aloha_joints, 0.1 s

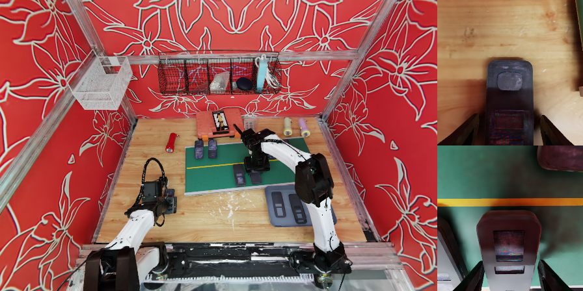R joints 31 129 108 -72 1 25, 368 -93 46, -3 -2 -100, 9 -100 1, 61. L joints 4 63 20 -19 1 4, 233 312 14, 47 0 -88, -1 -100 0, 67. Camera -99 63 864, 61 2 -79, 0 -100 -2
[0.067, 1.092, 0.347, -0.334, 0.026, 0.074, 0.72, 0.541, 2.250, 1.882, -1.252, 0.013, 0.437, 0.65]

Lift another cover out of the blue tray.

[0.095, 1.059, 0.381, -0.418, 0.063, 0.094, 0.73, 0.544, 2.178, 1.903, -1.338, 0.018, 0.441, 0.66]
